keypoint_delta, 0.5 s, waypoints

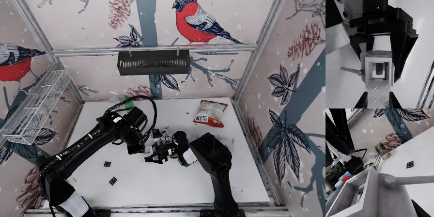R -97 770 351, -97 1 -26, -20 60 77, 78. L -118 690 349, 26 96 6, 25 0 -97, 27. Camera 895, -2 76 65, 100 3 0

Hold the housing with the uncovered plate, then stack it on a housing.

R500499500499507508503489492 L511505504501499504502499495
